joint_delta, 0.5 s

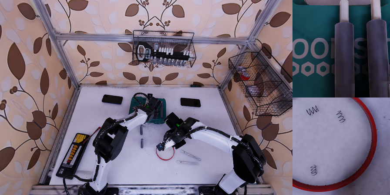R joints 41 97 66 -50 -2 -79, 247 -78 69, 10 14 -98, 85 50 16, 19. L joints -36 118 87 -26 -20 -25, 451 48 78, 62 -3 -78, -9 -100 -3, 22. Camera -107 92 909, 63 -3 -77, -2 -100 3

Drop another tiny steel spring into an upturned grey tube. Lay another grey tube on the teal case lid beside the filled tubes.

R502503504490523483499 L571454563351606389505
